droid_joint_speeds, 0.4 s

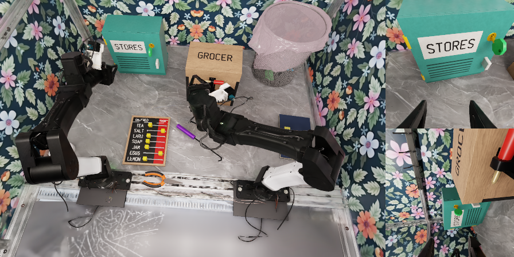R joints 62 75 50 11 48 102, 291 -25 275, 96 22 -17, -17 -4 -99, 36. L joints 11 70 46 -2 21 8, 390 318 218, 88 -19 -44, -21 -98 0, 49. Camera -197 -49 878, 46 3 -89, 7 -100 0

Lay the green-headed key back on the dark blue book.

[0.07, 0.60, 0.29, 0.66, 0.03, -0.35, 0.62, 0.00, 0.00, 0.00, 0.00, 0.00, 0.00, 0.47]
